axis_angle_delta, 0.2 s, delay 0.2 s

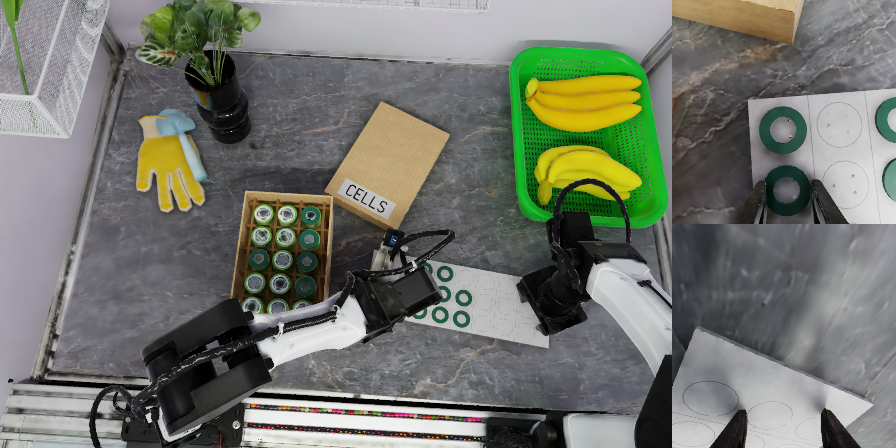R 215 -297 18, -10 0 -99, -91 -41 9, 50. L 253 -19 18, 48 -10 -87, -22 -97 -2, 30. Camera 43 53 901, 34 2 -94, 6 -100 0

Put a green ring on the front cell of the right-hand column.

right position: -0.2 0.0 -0.2; rotation: -0.15 0.69 -0.71 0.6; gripper: 5.0
left position: 0.1 0.7 4.3; rotation: 0.49 0.69 -0.54 3.1; gripper: 2.6
